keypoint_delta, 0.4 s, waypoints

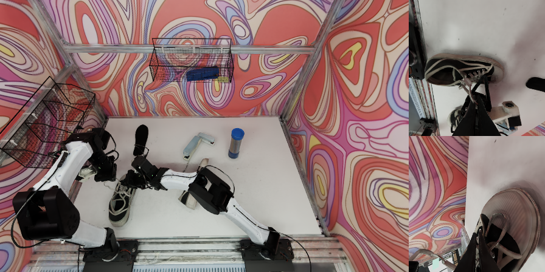R -370 809 377, -88 48 4, 48 87 13, 3. L -382 726 358, 3 100 -6, -26 6 96, 2. Camera 873, 0 78 63, 100 0 0

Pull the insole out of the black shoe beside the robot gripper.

R506519496508516496510515495 L499497503497499505495501514
